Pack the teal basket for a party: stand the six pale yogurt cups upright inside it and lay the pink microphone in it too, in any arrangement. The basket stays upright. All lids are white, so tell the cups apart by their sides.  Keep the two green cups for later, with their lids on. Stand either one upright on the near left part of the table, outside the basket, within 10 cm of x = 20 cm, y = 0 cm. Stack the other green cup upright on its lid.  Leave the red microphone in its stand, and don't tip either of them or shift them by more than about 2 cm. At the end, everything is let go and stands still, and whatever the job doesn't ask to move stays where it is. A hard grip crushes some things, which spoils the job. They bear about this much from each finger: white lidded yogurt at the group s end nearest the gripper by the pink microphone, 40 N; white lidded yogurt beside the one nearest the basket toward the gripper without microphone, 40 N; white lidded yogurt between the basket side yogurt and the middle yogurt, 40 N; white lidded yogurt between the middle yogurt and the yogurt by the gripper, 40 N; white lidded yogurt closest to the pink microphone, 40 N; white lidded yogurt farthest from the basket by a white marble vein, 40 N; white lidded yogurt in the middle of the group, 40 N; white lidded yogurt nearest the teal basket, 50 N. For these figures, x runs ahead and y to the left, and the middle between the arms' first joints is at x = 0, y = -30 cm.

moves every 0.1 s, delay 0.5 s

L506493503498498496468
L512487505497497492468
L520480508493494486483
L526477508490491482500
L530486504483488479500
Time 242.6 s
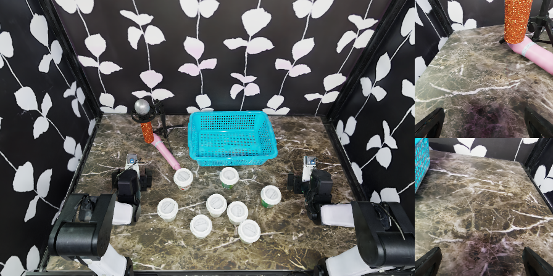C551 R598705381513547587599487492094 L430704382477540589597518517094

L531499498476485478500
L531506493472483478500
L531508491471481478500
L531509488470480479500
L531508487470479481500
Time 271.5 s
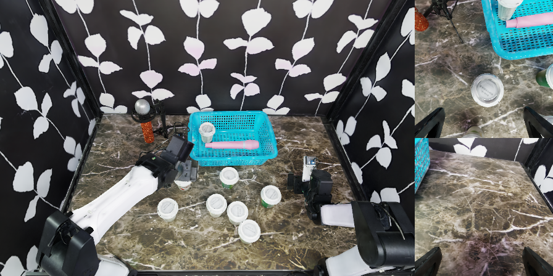C551 R598705381513548587599487492094 L476679363507583555599500487093

L498539481492506501500
L502527489495505500500
L504514494498504499500
L505505497499504498500
L504504496498504498500
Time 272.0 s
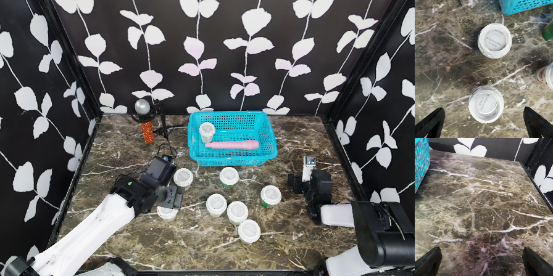C551 R598705381513548587599487492094 L468686344509589545598501478093

L503505494497504499500
L503506493497503499500
L502506493497503499500
L502506493497503499500
L502506493497503499500
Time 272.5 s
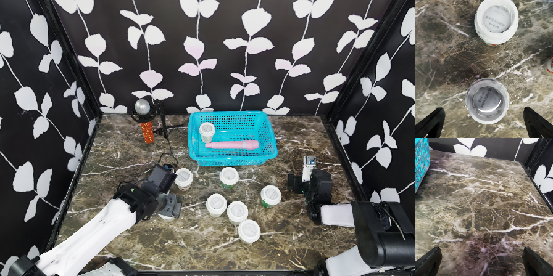C551 R598705381513548587599487492094 L468691343509590543597501476093

L502506493497503499500
L502506493497503499500
L502505494497503499500
L501503495
L500501497
L499501498
L499500498
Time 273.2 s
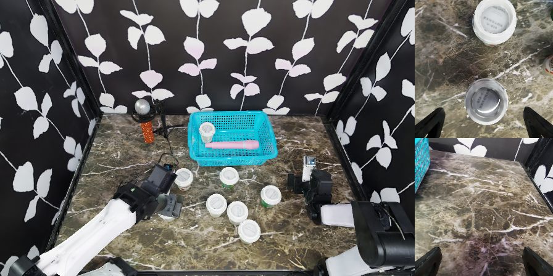C551 R598705381513548587599487492094 L468692342510590542597501475093

L499500498
L499500498
L499500499
L499500499
L498500498
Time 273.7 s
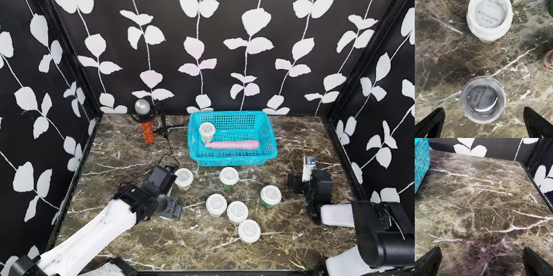C551 R598705381513548587599487492094 L469693341512591540596499473093

L498500498
L499500499
L499500498
L499501498
L500512502
L501524505499500501500
L501531505
L501530507
L502522508
L503517509
L503514507
L502512505
L501507504501499499495
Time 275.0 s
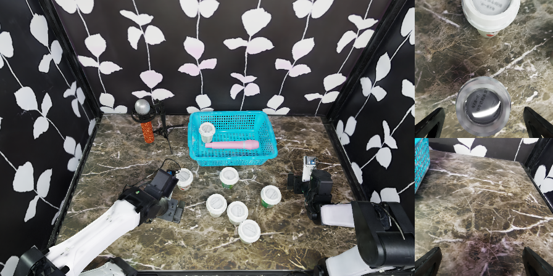C551 R598705381513548587599487492094 L469702341510592537596501472093

L501503504500499500495
L501501503500499500492
L500501502500499500492
L500500502500499500492
L500500502500499500492
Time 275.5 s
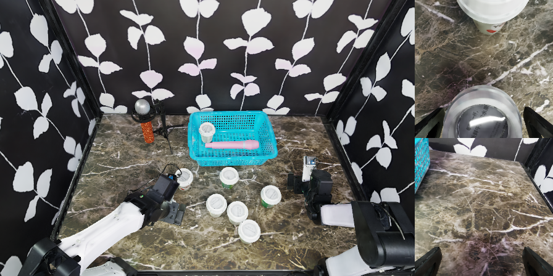C551 R598705381513548587599487492094 L469707343511591539596500472092

L499500501500499500492
L499500501500499500492
L499500501500499500492
L499500501500499500492
L499500501499499500492
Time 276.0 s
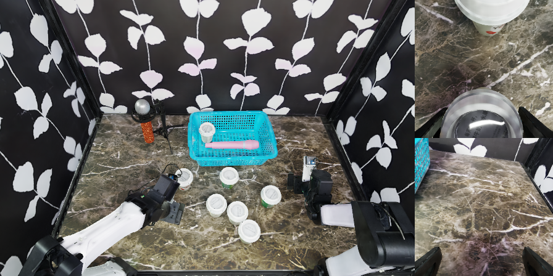C551 R598705381513548587599487492094 L470708343511591539596500472077

L499500501499499500495
L499500501500499500495
L500480502501499500506
L501459503502499499500
L505439509503497499500
